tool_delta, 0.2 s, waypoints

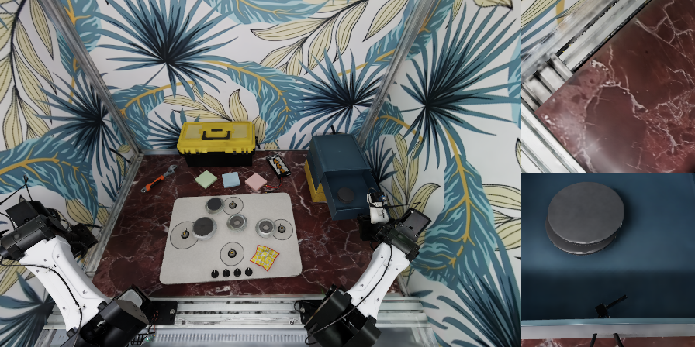R 354 693 360, -5 65 76, 100 -1 8, 26. L -513 660 245, -28 93 26, 68 0 73, 51. Camera 888, 1 78 62, 100 -1 0

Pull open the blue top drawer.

R500498500501501499494 L500500500501501500501
